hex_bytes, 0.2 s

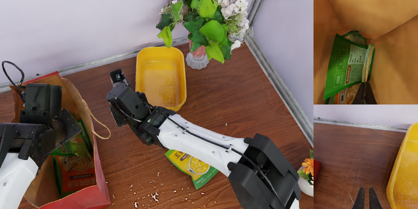R -103 681 361, -35 66 67, 89 1 46, 10. L -247 615 243, -15 89 43, 81 -14 57, 3. Camera 774, -1 89 46, 100 1 0

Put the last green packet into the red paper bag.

7CC7FF8457FE7F6800E66800800800800800800FFF
